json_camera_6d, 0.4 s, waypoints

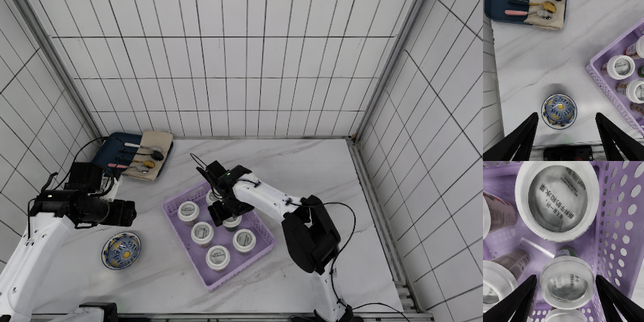R -36 181 905, -7 53 84, 88 -37 30, 85. L -353 152 781, 4 27 96, 100 7 -6, 85. Camera 889, 0 -64 -77
{"right": {"position": [-0.036, 0.181, 0.905], "rotation": [-0.474, -0.761, 0.443, 0.878, -0.370, 0.304], "gripper": 0.085}, "left": {"position": [-0.353, 0.152, 0.781], "rotation": [0.079, -0.960, 0.268, 0.996, 0.065, -0.060], "gripper": 0.085}}

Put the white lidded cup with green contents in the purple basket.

{"right": {"position": [0.022, 0.129, 0.823], "rotation": [-0.398, -0.819, 0.413, 0.914, -0.314, 0.258], "gripper": 0.086}, "left": {"position": [-0.353, 0.152, 0.781], "rotation": [0.079, -0.960, 0.268, 0.996, 0.065, -0.060], "gripper": 0.086}}
